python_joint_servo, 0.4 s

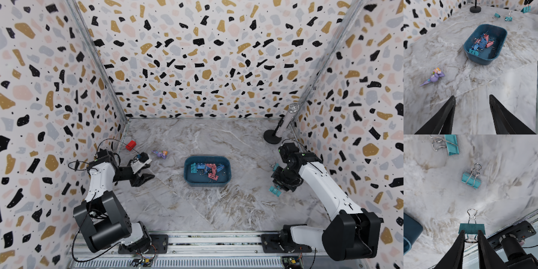R joints 3 74 58 -71 2 45, 211 -295 124, 6 -3 -100, -67 -74 -2, 19. L joints 28 82 56 -63 53 88, 265 296 153, 39 -70 -59, -87 -49 0, 59. Camera -123 74 891, 64 -2 -77, -1 -100 2
right.servo_j([0.061, 1.291, 1.015, -1.242, 0.029, 0.785])
right.gripper.move(0.019)
left.servo_j([0.491, 1.427, 0.974, -1.097, 0.919, 1.538])
left.gripper.move(0.059)

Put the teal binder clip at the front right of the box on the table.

right.servo_j([-0.268, 1.277, 0.732, -0.992, -0.050, 0.465])
right.gripper.move(0.000)
left.gripper.move(0.060)
